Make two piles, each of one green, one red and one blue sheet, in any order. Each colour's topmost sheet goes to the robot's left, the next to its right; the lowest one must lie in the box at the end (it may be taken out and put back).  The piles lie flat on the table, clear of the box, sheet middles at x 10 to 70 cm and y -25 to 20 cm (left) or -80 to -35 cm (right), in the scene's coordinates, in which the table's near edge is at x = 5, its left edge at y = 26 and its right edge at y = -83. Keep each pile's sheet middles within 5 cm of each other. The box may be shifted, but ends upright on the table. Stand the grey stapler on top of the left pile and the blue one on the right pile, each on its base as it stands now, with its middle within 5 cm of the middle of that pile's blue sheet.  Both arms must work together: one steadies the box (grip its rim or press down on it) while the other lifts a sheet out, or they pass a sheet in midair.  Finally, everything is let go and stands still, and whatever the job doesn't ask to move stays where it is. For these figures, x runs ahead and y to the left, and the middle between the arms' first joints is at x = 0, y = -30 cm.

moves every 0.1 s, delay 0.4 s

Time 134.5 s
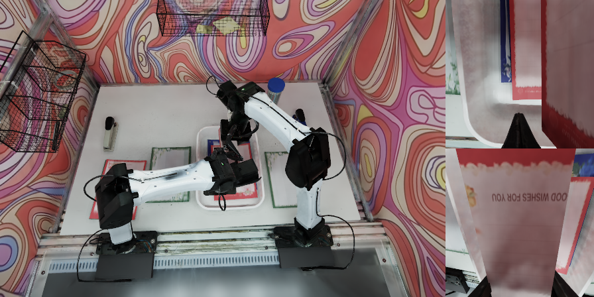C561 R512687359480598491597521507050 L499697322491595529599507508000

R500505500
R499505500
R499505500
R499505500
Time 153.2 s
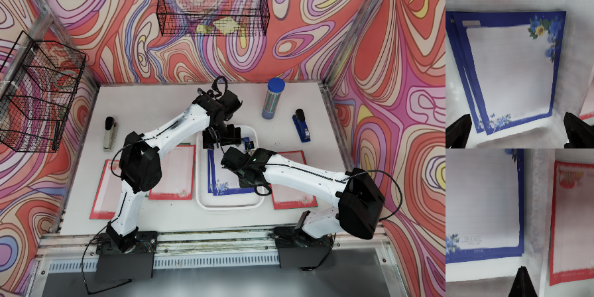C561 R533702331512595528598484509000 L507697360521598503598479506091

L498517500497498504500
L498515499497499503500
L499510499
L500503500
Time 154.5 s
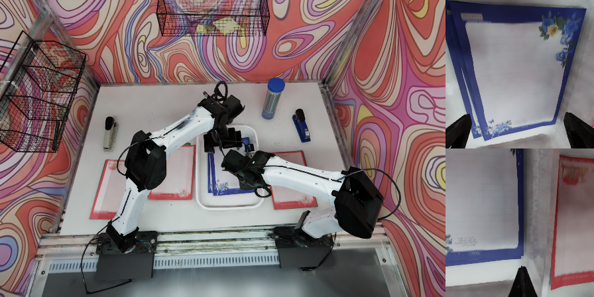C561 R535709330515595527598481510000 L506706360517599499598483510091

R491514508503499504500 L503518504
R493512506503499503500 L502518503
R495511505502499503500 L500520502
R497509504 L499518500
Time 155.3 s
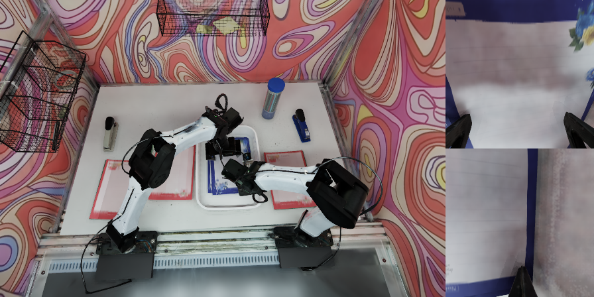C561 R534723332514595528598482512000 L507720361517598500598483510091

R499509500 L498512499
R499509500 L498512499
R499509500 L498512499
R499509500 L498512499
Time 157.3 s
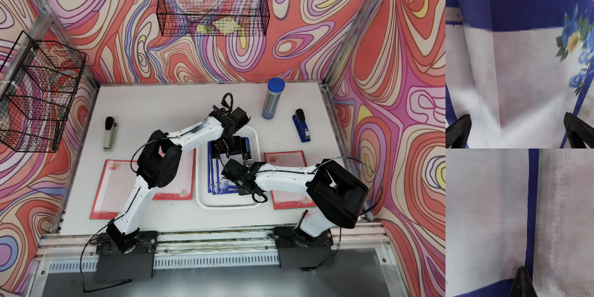C561 R534722333513594531598483512000 L515720363517599502598483510091

R501510497 L502508495
R501510497 L502508495
R501510497 L502507495
R501510497 L502507495
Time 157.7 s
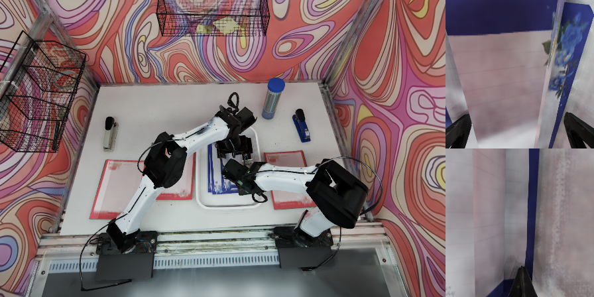C561 R534723333513594531598483512000 L518720363517599503598483510091

R501510497 L502507495
R501510497 L502507495
R501510497 L502506495
R501510497 L502506495
R501510497 L502507495
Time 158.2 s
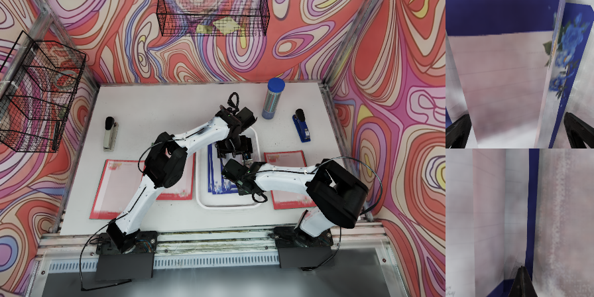C561 R534723333513594531598483512000 L518720363517599502598483510091

R501510497 L502506495
R501510497 L502506495
R501510497 L502506495
R501510497 L502506495498501500460
R501510497 L502506495498501500460
R501510497 L502506495498502500473
R501510496 L499504496499501501491
R501510496 L498504496498501502492
R501510496 L498504496498501502492
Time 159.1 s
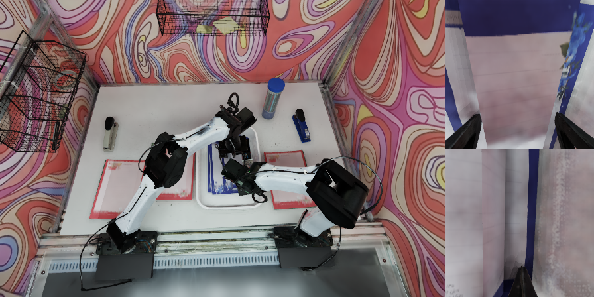C561 R534723333513594531598483512000 L519721363518598502598482510054

R501510496 L498504496
R501510496 L498504496
R501510496 L498504496
R501510496 L498504496
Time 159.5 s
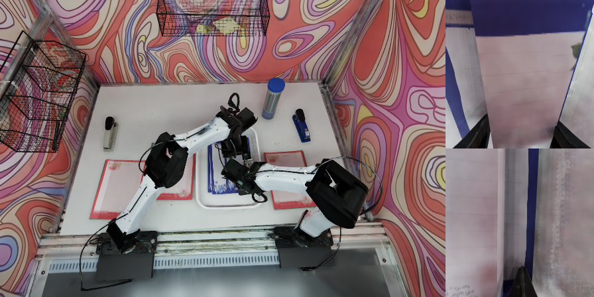C561 R534723333513594531598483512000 L519721363518598502598482510053

R500501493 L498504496
R499492490 L498504496
R496473484 L498492496
R493454479 L498481497
R490440477 L497459498
R491434478 L495438499
R499448480499504499500 L484416499502500499504
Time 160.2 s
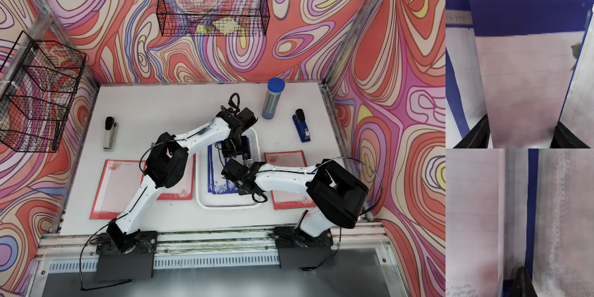C561 R534722332514594530598482512000 L519721363518598501598482510053

R505461482498504497500 L472402498504500498500
R509477488498504497500 L448407491504500500500
R507485493499503498500 L432403490506500499500
R505489496 L414417489507500499500
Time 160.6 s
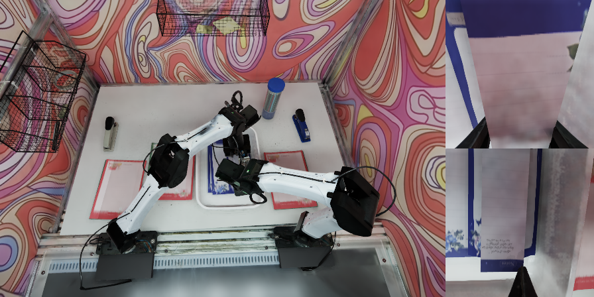C561 R528704326509595531598486514000 L521712362517599499598483509051

R501489498 L407437490508501499500
R499489499 L405461489508502501500
R498489500501501503500 L410474492509503501500
R498490500501501503500 L413477494510504501500
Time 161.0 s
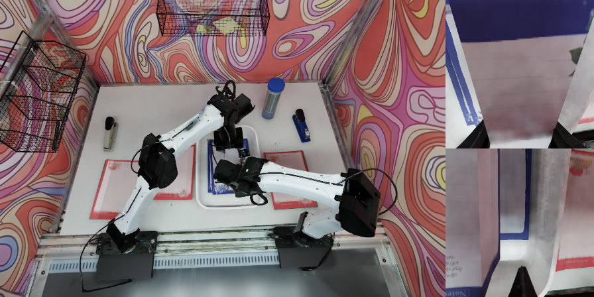C561 R530701323514595528597481513000 L505694356513599495599487510050

R498494500 L412476495511505501500
R499498500 L411475494512505502500
L409477491511506503500
L409479489511506504500
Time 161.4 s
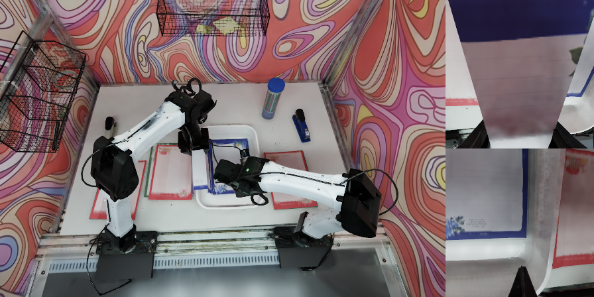C561 R530699323513595528598483512000 L475691348509599491599492513050

L408482487509507505500
L407483483508508506500
L407484481507509508500
L412491480507510508500
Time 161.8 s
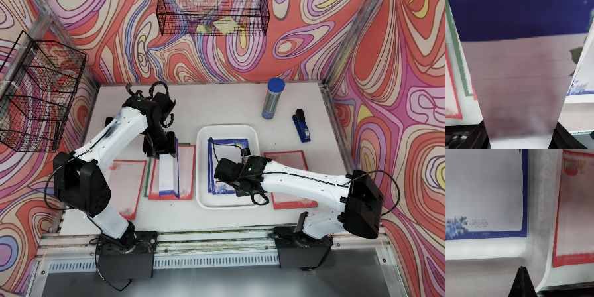C561 R530698323513595529598483511000 L447690345508599493599493514050

L417498480506511509500
L441514485506511508500
L462525493508510507500
L481531500509510507500
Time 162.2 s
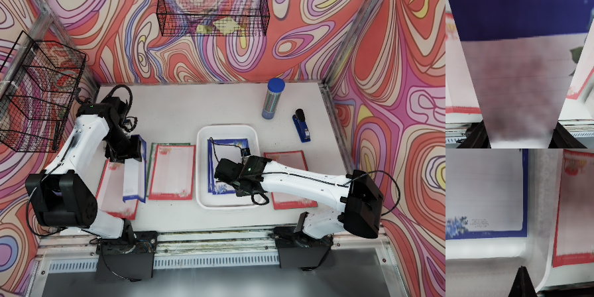C561 R530698323513595528598484511000 L418690339505600494599496516050

L487530507511507506500
L487522512512504506500
L487516514511502506500
L487511513510501506500
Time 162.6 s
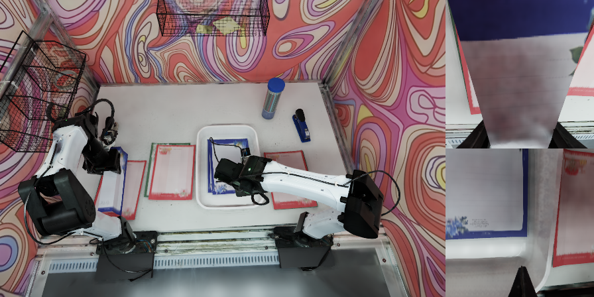C561 R530698323513595528598484511000 L406702332503599490600498509050

L487508512509500506500
L488501509508500506500
L488494509508500506500
L489490508508500505500
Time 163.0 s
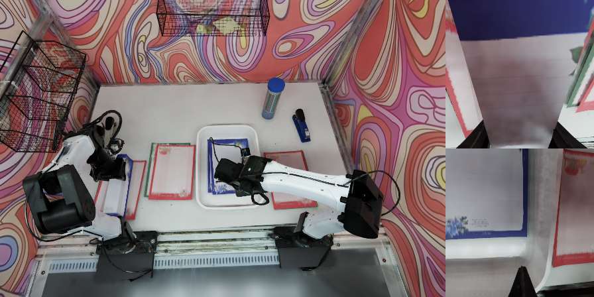C561 R530698323513595528598484511000 L405712333502600493600498506050

L489489506507500505500
L490489505506500505500
L490488504506500505500
L491489503505500504500
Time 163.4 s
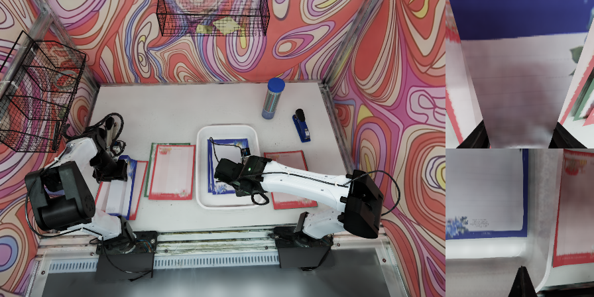C561 R530698323513595528598484511000 L405715334502600495600499506050

L494490503505500503500
L497494502
L499498501
hold
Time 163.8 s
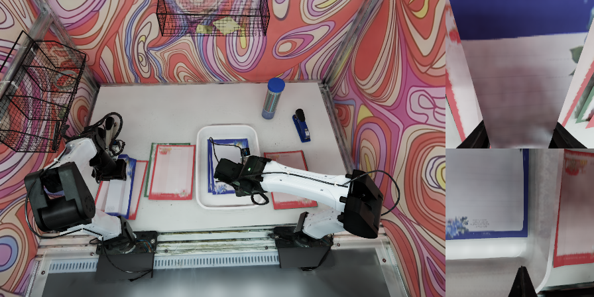C561 R530698323513595528598484511000 L403714334499600498600501507050

hold
hold
R497501512497500502540 L500500500499500500540
R493502524494500505540 L500500500500500500540
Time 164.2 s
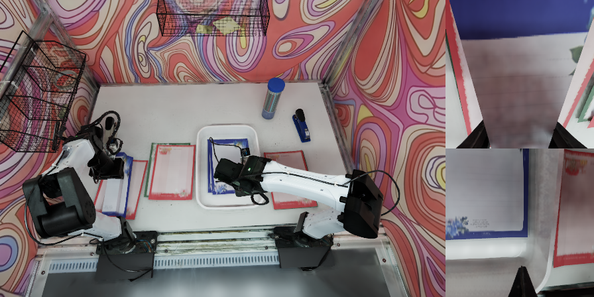C561 R530698323513595528598484511000 L402712335497600500600503506050

R485505548488500510540 L505490499500500500525
R478507564484499514540 L509480499
R472509572481496517540 L525464497502500500500
R468509571480494519526 L539450497505499501500
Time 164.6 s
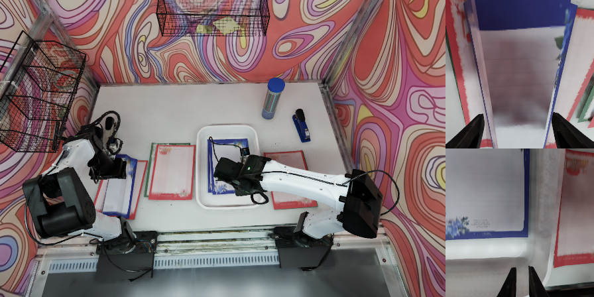C561 R529698326512596526598485509039 L402712335497600500600503506088

R472507551482492516510 L560457492507497501500
R478505533485492514500 L572471486507495501500
R488503506489493508500 L578488482506492501500
R493501492491494504500 L577499481505489502500
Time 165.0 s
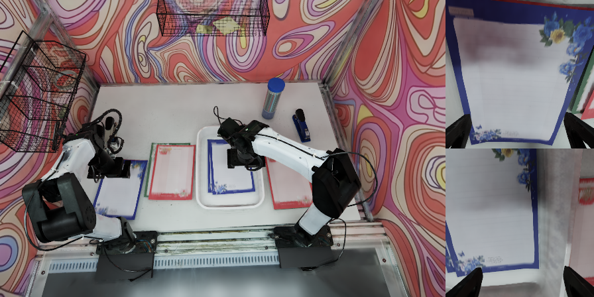C561 R523701351501600509600499503088 L408704335496600503600504503091

R497501488494495502500 L575503482506485502500
R499501491496497501500 L574502486509484503500
R499502493497497501500 L574502490511483503500
R500502494497498500500 L577498496513483502500
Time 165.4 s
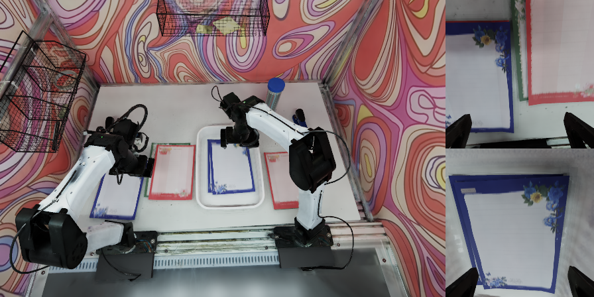C561 R518703362490599499599510506090 L436696332496599513600505495091

R500502494497498500500 L578496502515484500500
R500502496 L578497504514485499500
R500502498 L572502506511487499500
R500502499 L567506508508488499500
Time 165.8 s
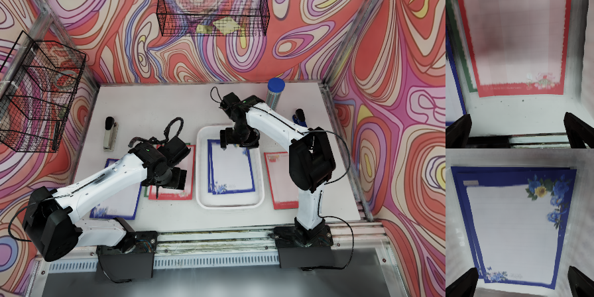C561 R518702361489599497599512508090 L461698324490598518599510497091

L550506508506490500500
L536505507505492500500
L517502504504494501500
L507500503503496502500
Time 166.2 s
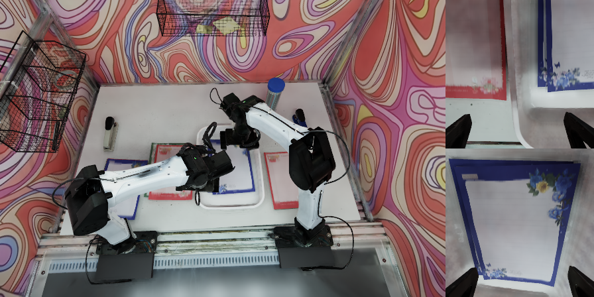C561 R518703360489599495599512509090 L488700325490596526599510504091

L501499502502497502500
L501500501502498502500
L500500501501499502500
L500500501501499503500
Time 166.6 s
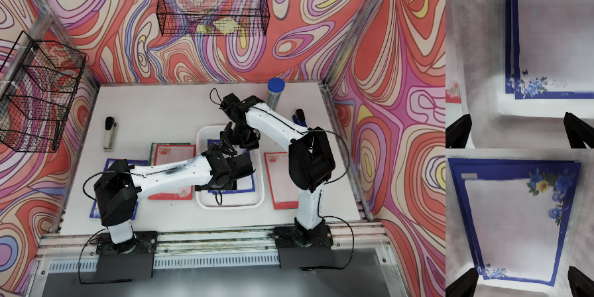C561 R518703360489599495599512509090 L496701327490595528599508509091

hold
hold
hold
hold
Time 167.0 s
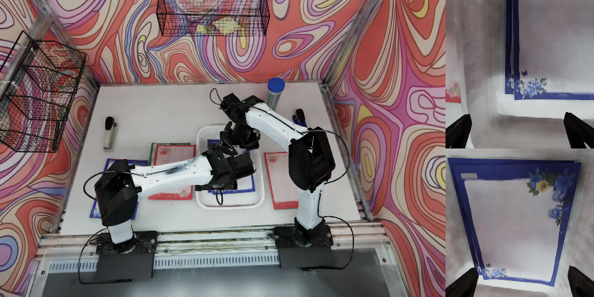C561 R518703360489599495599512509090 L496701327489595528599508510091

hold
hold
hold
R500511501 L501513501500500499460
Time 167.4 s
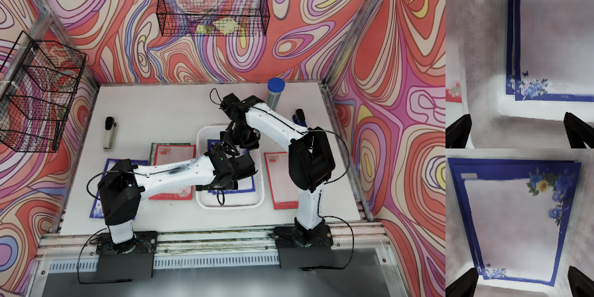C561 R518703360489599495599512509090 L496701327487595529599510511091

R499523503 L500525503500500499460
R499537504 L499541504500501500460
R498546505500499500500 L498552504500501500460
R498541506 L501548505500501499460
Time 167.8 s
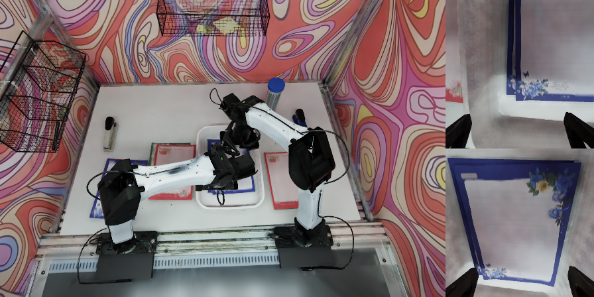C561 R518703360489599495599512509090 L496701327487595529599510511072

R497533507503499502500 L503539505501501498478
R497522507504499502500 L505526506501501497500
R497517507504499502500 L503520505501501497500
R498516505503499502500 L501518504
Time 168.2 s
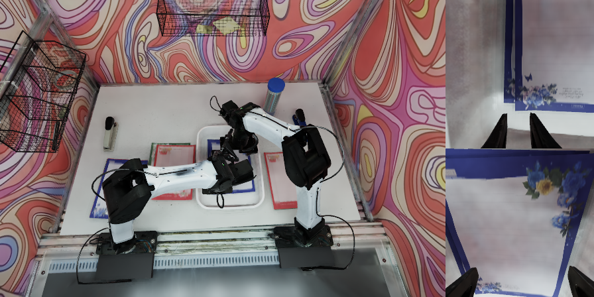C561 R518716359491599492599510509090 L495714327485595528599513511003

R500517503 L498518503
R501515502 L497517502
R501512502 L496514501
R501512500 L495511501
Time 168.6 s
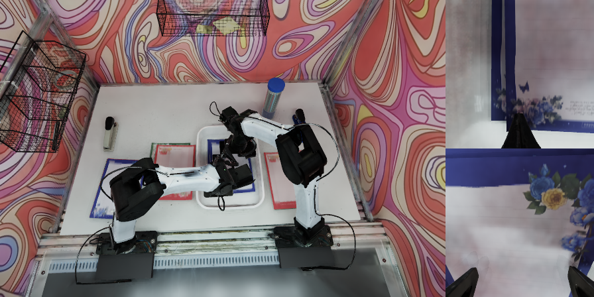C561 R517722360489599494599511510090 L497720328488595529599510511000

R501511500 L494511501
R501511500 L494510500
R501511500 L494510500
R501511500 L494510500
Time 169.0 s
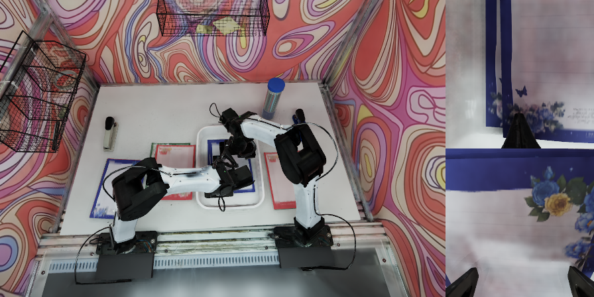C561 R517723360489599495599511510090 L497722328488595530599509511000

R501511500 L494510500
R501511500 L494510500
R501511500 L494510500
R501511500 L494510499
R501511500 L494510499
R501511500 L494510499
R501511500 L494510499
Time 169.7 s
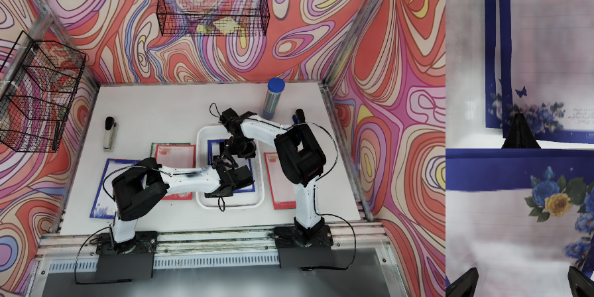C561 R517723361489599495599511510090 L497722328488595530599509511000

R501511500 L494510499
R501511500 L499509499
R501511500 L504509500
R501511500 L514507500
R501511500 L523506500
R501511499499500502500 L531505500
R501511499 L533505498
R501511499 L527505496498500497500
R500511497 L519505495498500496500
R500511497 L507505494497499497500
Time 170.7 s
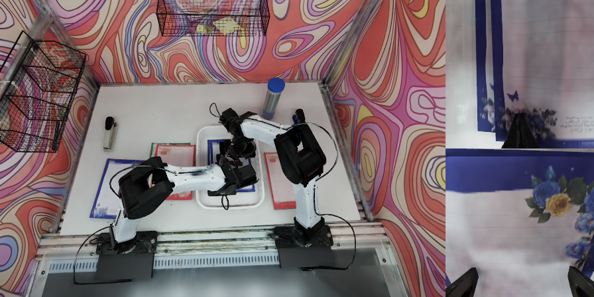C561 R517723361490599495599511510090 L501722330484594531599513511000

R500511497 L504505494497499498500
R500511497 L504505494497499498500
R500511497 L504505494497500498500
R500511497 L504505494497500498500
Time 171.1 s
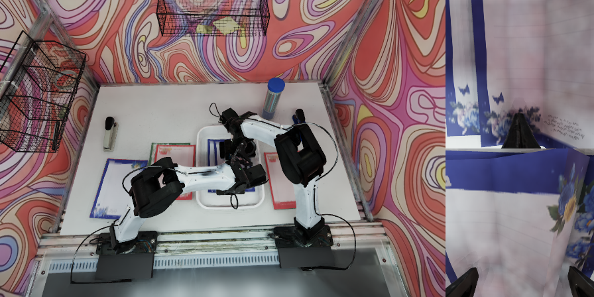C561 R517723361489599496599511511090 L507722331486594532599511510000

R500511497 L504505495497500499500
R500511497 L502505495
R500511497 L502504495
R500511497 L502504495
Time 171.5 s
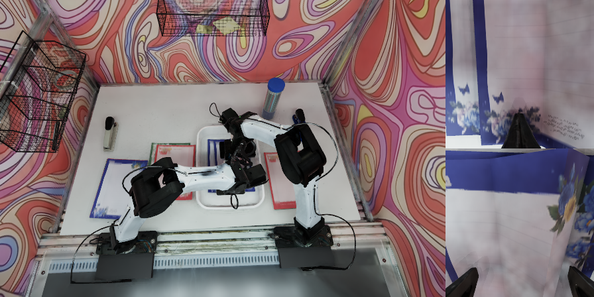C561 R517723361489599496599511511090 L507722331486594532599511511000

R500511497 L501504495
R500511497 L501504496
R500511497 L501504496
R500511497 L501504496
R500511497 L501504496
R500511497 L501504496
